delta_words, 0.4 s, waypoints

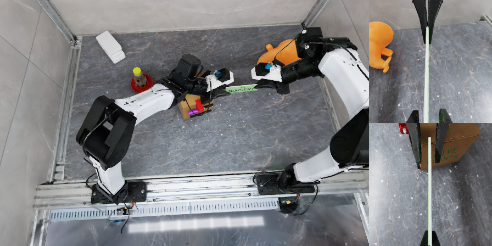R 245 622 357, -64 77 5, -4 -10 99, 2. L 138 645 353, 92 40 7, 4 9 -100, 19. Camera 804, -1 94 34, 100 2 0

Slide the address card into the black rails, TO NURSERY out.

R down 2 near 1 tipaway 0 close 2 L left 19 up 7 near 5 tipaway 1 open 1
